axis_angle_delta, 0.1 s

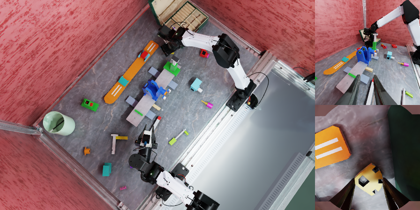R 479 -252 16, 23 -6 -97, -25 -97 0, 58. L 256 180 190, 50 -85 -14, -86 -51 0, 26. Camera 149 255 1323, 13 -16 -98, -77 -64 0

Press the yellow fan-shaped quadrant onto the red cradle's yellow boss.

right position: -0.2 -0.1 3.0; rotation: -0.11 0.74 -0.66 0.2; gripper: 1.7
left position: 0.0 0.0 0.0; rotation: 0.42 -0.90 0.09 0.1
